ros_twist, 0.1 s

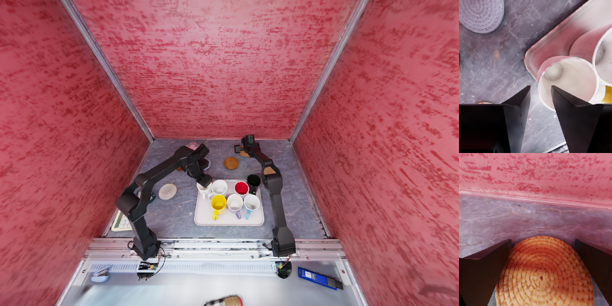R 658 -187 12, 75 14 -64, 17 -99 -1, 86. L 312 106 114, 4 -4 -100, -61 -79 1, 27. Camera -52 -60 795, 64 -1 -77, 0 -100 1

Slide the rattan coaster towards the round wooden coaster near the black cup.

right_twist: {linear: {x: -0.105, y: -0.027, z: 0.001}, angular: {x: -0.05, y: 0.40, z: -0.16}}
right_gripper: {position: 0.086}
left_twist: {linear: {x: 0.005, y: -0.003, z: -0.074}, angular: {x: 0.00, y: 0.00, z: 0.00}}
left_gripper: {position: 0.027}
